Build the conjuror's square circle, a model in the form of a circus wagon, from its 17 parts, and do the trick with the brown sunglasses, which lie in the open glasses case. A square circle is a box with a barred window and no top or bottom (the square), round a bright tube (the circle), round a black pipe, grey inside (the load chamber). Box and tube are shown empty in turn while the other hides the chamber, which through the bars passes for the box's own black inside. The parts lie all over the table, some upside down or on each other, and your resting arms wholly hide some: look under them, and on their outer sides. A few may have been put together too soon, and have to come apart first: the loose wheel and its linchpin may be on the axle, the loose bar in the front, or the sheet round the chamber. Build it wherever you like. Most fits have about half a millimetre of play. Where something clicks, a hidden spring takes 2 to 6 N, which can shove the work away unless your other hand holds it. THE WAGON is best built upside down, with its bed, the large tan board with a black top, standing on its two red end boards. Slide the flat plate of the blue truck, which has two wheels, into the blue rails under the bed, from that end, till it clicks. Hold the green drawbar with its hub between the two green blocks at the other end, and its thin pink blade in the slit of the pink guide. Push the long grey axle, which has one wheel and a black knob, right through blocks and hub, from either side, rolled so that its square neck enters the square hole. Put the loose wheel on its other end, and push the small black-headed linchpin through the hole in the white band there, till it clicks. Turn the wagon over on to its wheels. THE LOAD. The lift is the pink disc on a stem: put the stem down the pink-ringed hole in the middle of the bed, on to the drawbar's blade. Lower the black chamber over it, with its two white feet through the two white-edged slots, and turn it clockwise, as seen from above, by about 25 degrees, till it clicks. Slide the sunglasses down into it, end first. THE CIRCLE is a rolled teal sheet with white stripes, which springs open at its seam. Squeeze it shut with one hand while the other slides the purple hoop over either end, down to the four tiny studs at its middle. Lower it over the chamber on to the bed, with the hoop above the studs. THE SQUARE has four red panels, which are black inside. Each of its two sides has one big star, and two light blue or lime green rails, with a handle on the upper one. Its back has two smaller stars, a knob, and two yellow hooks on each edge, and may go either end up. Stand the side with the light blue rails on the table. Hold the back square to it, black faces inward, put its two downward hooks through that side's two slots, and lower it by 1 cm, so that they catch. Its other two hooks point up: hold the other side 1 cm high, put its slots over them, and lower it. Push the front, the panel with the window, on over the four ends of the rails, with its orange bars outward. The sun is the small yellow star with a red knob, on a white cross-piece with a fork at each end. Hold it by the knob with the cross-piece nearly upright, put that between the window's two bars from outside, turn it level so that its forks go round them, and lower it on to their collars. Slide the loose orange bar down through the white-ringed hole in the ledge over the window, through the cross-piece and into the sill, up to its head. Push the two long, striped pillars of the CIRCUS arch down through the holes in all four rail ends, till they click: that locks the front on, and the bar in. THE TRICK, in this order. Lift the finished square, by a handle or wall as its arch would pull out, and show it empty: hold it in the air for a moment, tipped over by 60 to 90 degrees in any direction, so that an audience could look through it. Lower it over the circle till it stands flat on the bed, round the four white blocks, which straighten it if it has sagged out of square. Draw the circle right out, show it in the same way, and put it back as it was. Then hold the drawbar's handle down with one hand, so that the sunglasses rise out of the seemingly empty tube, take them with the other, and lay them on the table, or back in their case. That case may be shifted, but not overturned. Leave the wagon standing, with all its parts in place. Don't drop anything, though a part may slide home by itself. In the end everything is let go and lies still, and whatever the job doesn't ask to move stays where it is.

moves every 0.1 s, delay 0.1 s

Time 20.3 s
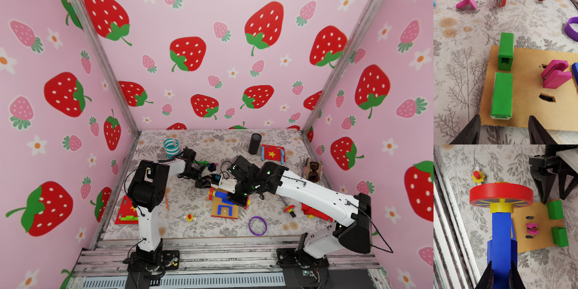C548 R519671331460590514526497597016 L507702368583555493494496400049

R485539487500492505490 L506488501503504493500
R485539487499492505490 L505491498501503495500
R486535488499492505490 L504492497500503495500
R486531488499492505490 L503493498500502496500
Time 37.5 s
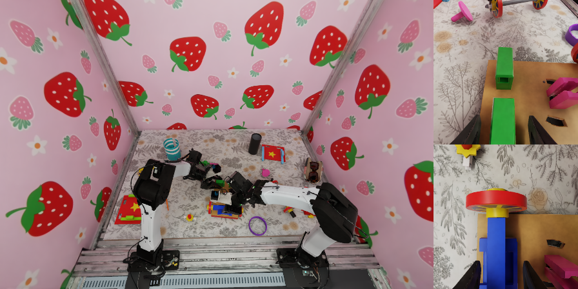C548 R516703336451587507509497600045 L514703368586551492492497400049

R506499496 L498496501503501500500
R507494498 L494494501503502499500
R507488498 L489491501
R507483499 L485488502
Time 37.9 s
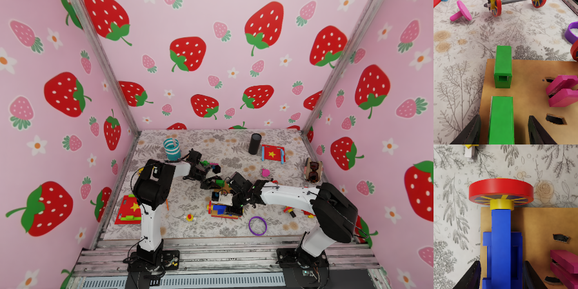C548 R518704334454589504509500600045 L513704368586551492491498400049

R505479501 L486485502
R503479501502499503500 L489482502
R501481501501498503500 L493480502503502498500
R501482501501498503500 L494478503503502497500
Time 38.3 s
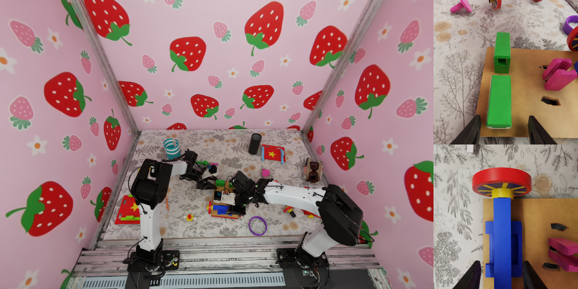C548 R521701334455589504509500600045 L508705368585552491492496400049

R500482502501499503500 L494477504503501497500
R500482502502499504500 L494477504503501497500
R499483502502499504500 L495478503503501497500
R498485502502499504500 L498480502503501496500
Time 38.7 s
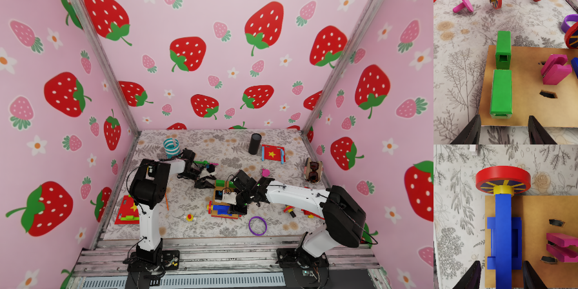C548 R522699334456589504509500600045 L505703368584553491492497400049

R498487502501499503500 L500481502503501496500
R497489502501498503500 L502482502503501496500
R496488502501498504500 L502482502503501496500
R496488503502499504500 L502482502503501496500
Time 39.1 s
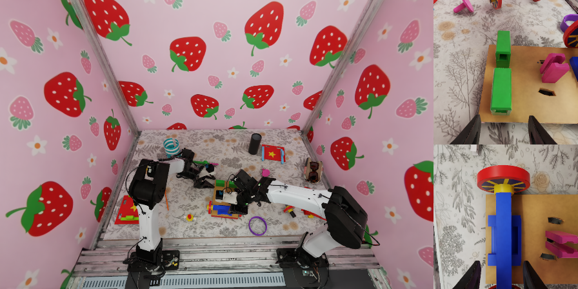C548 R522698333456590504509500600045 L505703368584553492492497400049

R496489503501499504500 L502482502503501496500
R496490502502499504500 L502484502503501496500
R496492502501499503500 L501489502502501497500
R498496500 L501495502
